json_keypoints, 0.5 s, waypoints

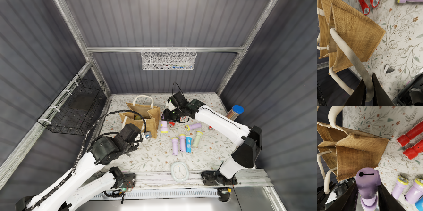R 308 18 213, 20 56 -81, 13 -83 -54, 36. L 188 201 216, 57 -8 -82, -80 -28 -53, 10. Camera -51 61 796, 63 -1 -78, -2 -100 0
{"right": {"points": [283.5, -48.9, 310.2, 303.9, 40.8, 228.3, 311.4, -5.4, 198.4]}, "left": {"points": [119.7, 210.8, 313.9, 176.0, 197.2, 207.8, 200.1, 205.5, 223.7]}}

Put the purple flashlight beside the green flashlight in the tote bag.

{"right": {"points": [276.7, -32.4, 371.6, 311.1, 62.6, 306.1, 320.0, 49.1, 294.3]}, "left": {"points": [119.8, 210.8, 314.0, 180.0, 198.6, 210.4, 196.0, 204.2, 221.0]}}
